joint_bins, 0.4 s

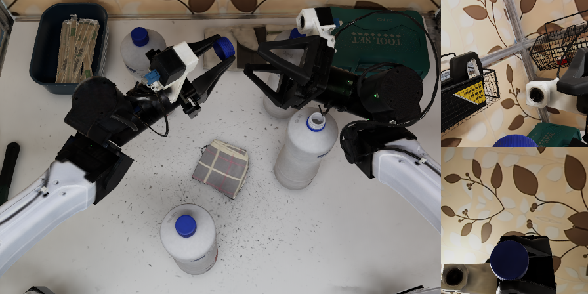R joints 17 91 56 60 -57 102, 348 -54 365, 22 95 24, 22 19 -96, 76. L joints -32 84 57 40 23 13, 353 4 380, 54 -82 21, -76 -58 -30, 29. Camera -1 -2 854, 40 1 -92, 0 -100 -1

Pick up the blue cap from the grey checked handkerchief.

128 128 128 128 128 128 215 118 134 129 132 118 130 40
